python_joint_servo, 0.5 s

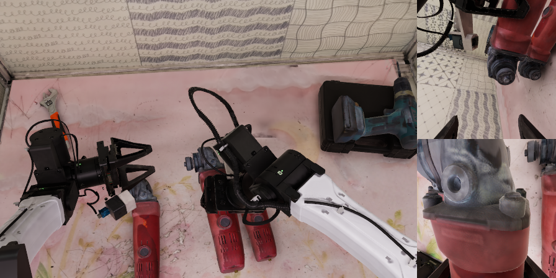R joints 43 111 99 -56 -12 40, 308 35 155, 11 40 -91, 12 -91 -39, 66. L joints 7 101 53 16 79 107, 384 184 185, 28 -96 -9, -28 0 -96, 59. Camera 59 60 899, 46 0 -89, 0 -100 0
right.servo_j([0.754, 1.934, 1.722, -0.973, -0.211, 0.690])
right.gripper.move(0.066)
left.servo_j([0.114, 1.769, 0.918, 0.279, 1.373, 1.866])
left.gripper.move(0.059)

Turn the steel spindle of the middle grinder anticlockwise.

right.servo_j([0.754, 1.899, 1.680, -0.916, -0.267, 0.659])
right.gripper.move(0.026)
left.servo_j([0.076, 1.783, 0.911, 0.268, 1.372, 1.869])
left.gripper.move(0.060)
